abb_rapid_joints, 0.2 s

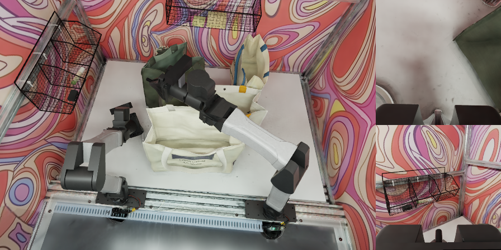R joints 56 103 103 -2 -5 0, 301 175 383, 48 88 -3, 88 -48 0, 9. L joints 2 80 29 3 7 -22, 306 279 15, 66 -10 -74, 24 -91 34, 8. Camera -155 27 961, 48 3 -88, 9 -100 1
T_ROB_R: MoveAbsJ [56.0,102.9,103.0,-1.5,-5.1,0.0], vmax, fine, tool0;
T_ROB_R: g_MoveTo 8.7;
T_ROB_L: MoveAbsJ [1.9,80.4,29.1,2.8,6.9,-22.4], vmax, fine, tool0;
T_ROB_L: g_MoveTo 7.8;

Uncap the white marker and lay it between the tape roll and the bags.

T_ROB_R: g_MoveTo 0.0;
T_ROB_L: MoveAbsJ [1.7,81.5,29.0,6.0,7.4,-21.2], vmax, fine, tool0;
T_ROB_L: g_MoveTo 0.0;
